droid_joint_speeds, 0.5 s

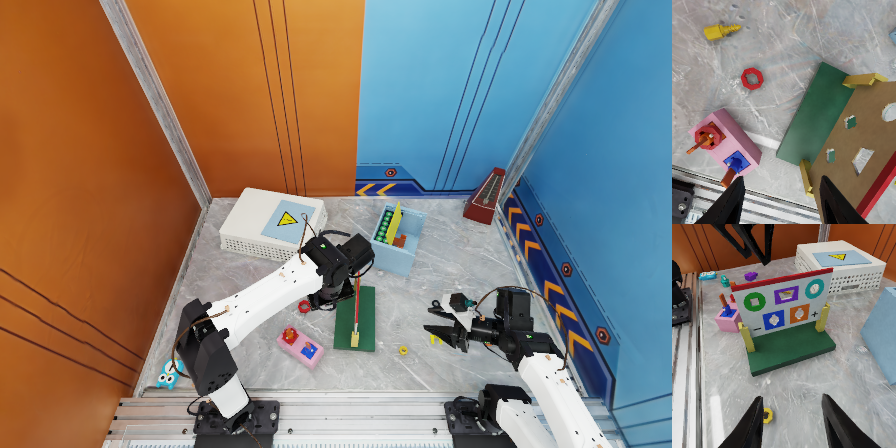R joints -5 45 25 -34 -61 -49, 184 -171 163, 36 85 -38, 92 -39 0, 45. L joints -50 96 91 -79 -12 -69, 232 85 188, 23 6 -97, 34 -94 2, 57. Camera -127 61 900, 64 0 -77, 0 -100 0

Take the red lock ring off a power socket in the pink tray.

[0.00, 0.00, 0.00, 0.00, 0.00, 0.00, 0.51, 0.28, -0.28, -0.51, 0.09, 0.19, -0.35, 0.38]
